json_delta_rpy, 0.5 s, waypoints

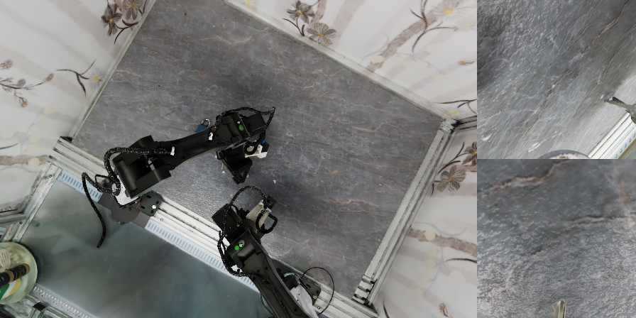R 128 -81 47, 23 -7 -97, -20 -98 2, 15. L 227 16 67, -51 -48 -71, -26 -71 66, 31. Camera 234 31 920, 5 2 -100, 48 -87 1

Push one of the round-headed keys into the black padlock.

{"right": {"position": {"x": 1.3, "y": 1.0, "z": 16.1}, "rotation": {"roll": -1.0, "pitch": -3.2, "yaw": 27.1}, "grip": 0.00}, "left": {"position": {"x": 0.2, "y": 0.0, "z": 0.0}, "rotation": {"roll": 0.0, "pitch": -0.1, "yaw": 0.0}, "grip": 0.20}}
